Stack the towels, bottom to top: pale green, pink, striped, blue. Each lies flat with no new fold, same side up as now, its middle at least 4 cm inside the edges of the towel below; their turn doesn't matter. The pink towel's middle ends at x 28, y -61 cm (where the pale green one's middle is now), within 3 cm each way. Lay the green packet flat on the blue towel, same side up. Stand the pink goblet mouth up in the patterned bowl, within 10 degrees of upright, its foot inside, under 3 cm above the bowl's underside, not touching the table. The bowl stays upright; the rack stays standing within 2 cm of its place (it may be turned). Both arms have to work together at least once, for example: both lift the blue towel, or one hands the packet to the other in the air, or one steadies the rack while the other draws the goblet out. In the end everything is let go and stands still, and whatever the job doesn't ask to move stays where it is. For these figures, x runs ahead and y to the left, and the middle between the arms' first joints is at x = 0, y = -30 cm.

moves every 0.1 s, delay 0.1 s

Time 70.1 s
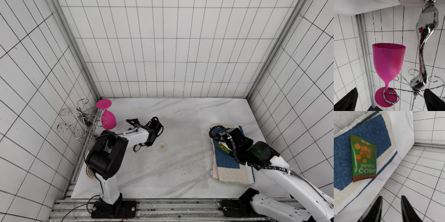C549 R586666346537565566531424557027 L437678375412509547453498412091

L494502506500497500500
L488504511498495501500
L476507520496490502500
L465508525495486504500
L461507525496485503500
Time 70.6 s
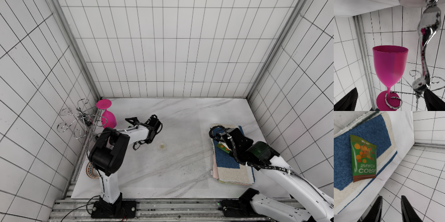C549 R586666346537565566531424557027 L433679379410509542458496410091

L462505520497487502500
L465503512497489502500
L468501509498490501500
L472502508499492501500
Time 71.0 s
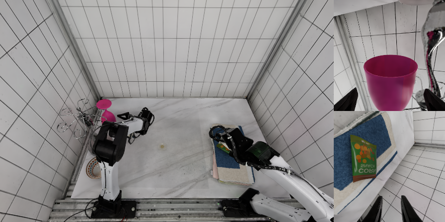C549 R586666346537565566531424557027 L422681386404508528471492405091

L475502507500493500500
L481502504500495500500
L485501504500496500500
L491501504
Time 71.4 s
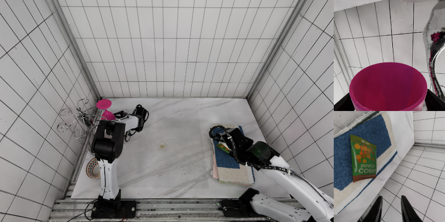C549 R586666346537565566531424557027 L415681387403508522478491403091

L494501503
L495501502
L496501501
L496501501
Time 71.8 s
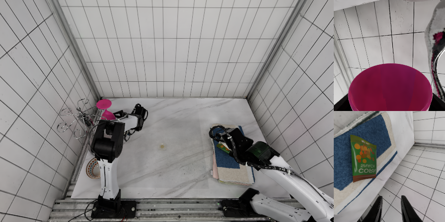C549 R586666346537565566531424557027 L414681388403508521478491403091

L495501501
L496501500
L497501499
hold
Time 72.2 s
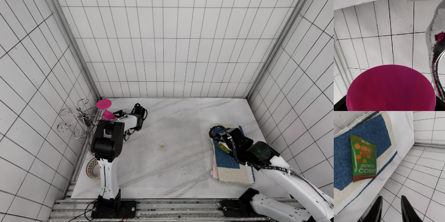C549 R586666346537565566531424557027 L413681388402508520480492402091

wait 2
L500501500500500500494
L500500500500500500494
L500500500500500500488
L500500500500500500488
